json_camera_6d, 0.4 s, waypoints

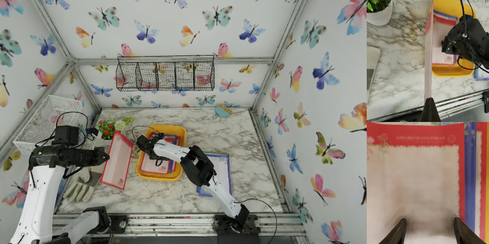R -122 194 970, 12 28 95, 99 4 -14, 65. L -325 150 697, 34 21 92, 94 -17 -30, 1. Camera 901, -1 -63 -77
{"right": {"position": [-0.122, 0.194, 0.970], "rotation": [0.071, -0.960, 0.269, 0.990, 0.035, -0.135], "gripper": 0.065}, "left": {"position": [-0.325, 0.150, 0.697], "rotation": [-0.094, -0.962, 0.255, 0.937, -0.172, -0.303], "gripper": 0.001}}

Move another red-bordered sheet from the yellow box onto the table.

{"right": {"position": [-0.123, 0.199, 0.969], "rotation": [0.070, -0.951, 0.301, 0.992, 0.034, -0.123], "gripper": 0.092}, "left": {"position": [-0.325, 0.149, 0.697], "rotation": [-0.093, -0.963, 0.254, 0.937, -0.171, -0.303], "gripper": 0.000}}
